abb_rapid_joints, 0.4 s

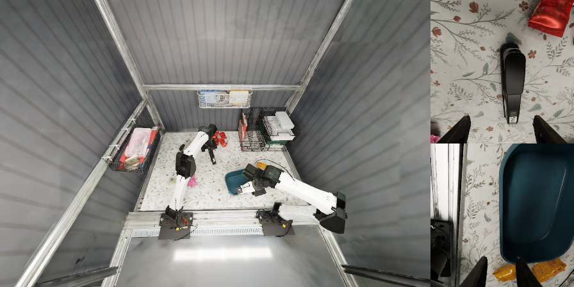R joints 52 67 61 -77 6 -51, 128 -158 153, 13 3 -99, 96 24 13, 29. L joints -26 136 135 -80 -4 -37, 453 105 108, 16 -1 -99, 21 -98 5, 66. Camera -114 66 882, 63 -1 -78, -2 -100 0
T_ROB_R: MoveAbsJ [52.3,66.8,60.8,-77.4,5.6,-50.9], vmax, fine, tool0;
T_ROB_R: g_MoveTo 28.6;
T_ROB_L: MoveAbsJ [-25.7,136.0,134.8,-79.7,-4.5,-37.0], vmax, fine, tool0;
T_ROB_L: g_MoveTo 66.0;

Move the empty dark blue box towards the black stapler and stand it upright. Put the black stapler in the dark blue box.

T_ROB_R: MoveAbsJ [54.1,68.6,50.7,-63.7,6.2,-49.6], vmax, fine, tool0;
T_ROB_R: g_MoveTo 28.1;
T_ROB_L: MoveAbsJ [-27.8,145.7,139.7,-78.7,-4.6,-39.8], vmax, fine, tool0;
T_ROB_L: g_MoveTo 67.0;
